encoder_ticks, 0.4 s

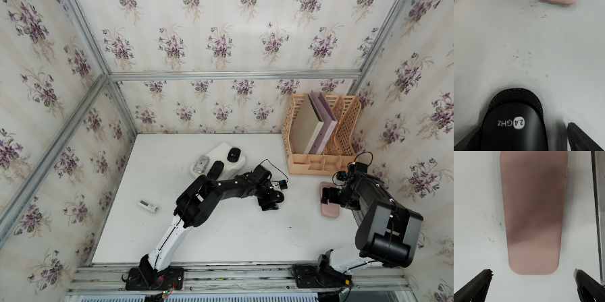R joints -25 89 55 -47 -1 -10, 262 -417 71, 16 -4 -99, -25 -97 -1, 89. L joints -49 137 95 -10 26 28, 316 -178 17, 3 -70 -71, -100 -6 1, 85. Camera -127 49 895, 64 -1 -77, -1 -100 0
1760,3056,2670,1510,2036,1936,89,1487,3603,3126,1932,2340,2370,85

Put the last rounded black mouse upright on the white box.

1760,3056,2670,1510,2036,1936,89,1486,3604,3130,1941,2320,2353,81
